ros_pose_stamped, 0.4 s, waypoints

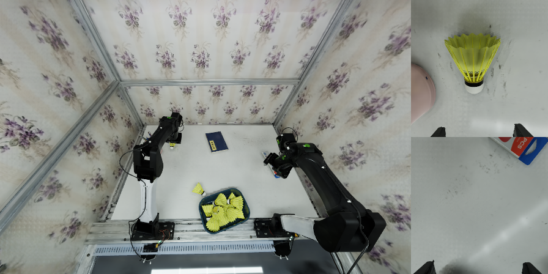R 248 -308 164, 19 0 -98, -70 -70 -13, 67. L 484 258 101, 23 21 -95, 2 -98 -21, 52. Camera -58 53 791, 65 -2 -76, -2 -100 1
right_pose: {position: {x: 0.2476, y: -0.3081, z: 0.1637}, orientation: {x: -0.918, y: 0.384, z: -0.088, w: 0.035}}
right_gripper: {position: 0.0669}
left_pose: {position: {x: 0.4843, y: 0.2583, z: 0.1007}, orientation: {x: -0.987, y: 0.003, z: -0.117, w: 0.108}}
left_gripper: {position: 0.0522}

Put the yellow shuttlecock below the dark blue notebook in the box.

right_pose: {position: {x: 0.2478, y: -0.3081, z: 0.1638}, orientation: {x: -0.918, y: 0.384, z: -0.089, w: 0.035}}
right_gripper: {position: 0.0677}
left_pose: {position: {x: 0.4877, y: 0.2609, z: 0.1025}, orientation: {x: -0.986, y: -0.001, z: -0.123, w: 0.116}}
left_gripper: {position: 0.0518}
